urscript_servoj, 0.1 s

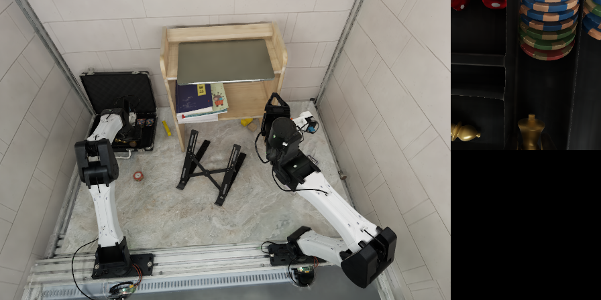R joints 30 60 59 3 37 91, 350 -219 413, 99 -13 3, -3 -2 100, 52. L joints 3 138 117 -51 0 3, 540 331 35, 31 2 -95, 0 -100 -2, 17. Camera -182 -38 956, 56 -4 -83, -7 -100 0
servoj([0.5189, 1.0442, 1.0311, 0.0496, 0.6431, 1.5813]) # right
rq_move(114) # right
servoj([0.0552, 2.4071, 2.0411, -0.8826, -0.0077, 0.0494]) # left
rq_move(209) # left

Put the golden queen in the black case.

servoj([0.0441, 2.4365, 2.1021, -0.8787, 0.0012, 0.0438]) # left
rq_move(255) # left
